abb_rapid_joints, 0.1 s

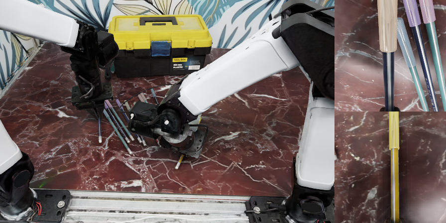R joints 70 105 56 -44 31 94, 177 -67 19, 46 -22 -86, -39 -92 3, 6. L joints -25 94 58 -53 0 -41, 249 186 49, 0 -1 -100, 25 -97 1, 6. Camera -214 -4 534, 71 -1 -70, 2 -100 3
T_ROB_R: MoveAbsJ [70.2,104.8,56.3,-44.3,31.4,93.6], vmax, fine, tool0;
T_ROB_R: g_MoveTo 5.8;
T_ROB_L: MoveAbsJ [-25.1,93.8,58.0,-52.7,-0.1,-40.5], vmax, fine, tool0;
T_ROB_L: g_MoveTo 5.9;

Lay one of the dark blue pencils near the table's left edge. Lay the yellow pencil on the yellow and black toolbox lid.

T_ROB_R: MoveAbsJ [70.3,99.4,61.2,-53.1,30.6,93.6], vmax, fine, tool0;
T_ROB_R: g_MoveTo 0.0;
T_ROB_L: MoveAbsJ [-25.1,92.3,59.3,-56.5,-0.2,-40.6], vmax, fine, tool0;
T_ROB_L: g_MoveTo 0.0;
